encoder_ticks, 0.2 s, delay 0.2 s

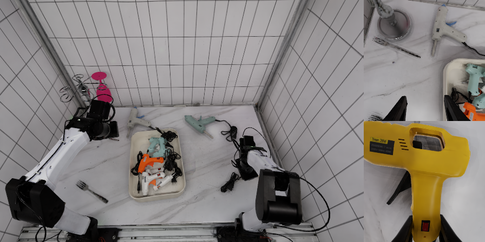R joints -7 86 47 -42 11 68, 257 -369 30, 11 -21 -97, -97 -24 -6, 32. L joints -12 87 82 -53 -12 -19, 383 259 214, 55 9 -83, 17 -99 0, 51. Camera -134 -61 891, 65 0 -76, -1 -100 -1
1965,3029,2578,1571,2172,2827,32,1908,3040,2980,1448,1912,1837,51

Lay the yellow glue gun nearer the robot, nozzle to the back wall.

1958,3033,2558,1563,2202,2831,0,1908,3040,2980,1448,1912,1837,52
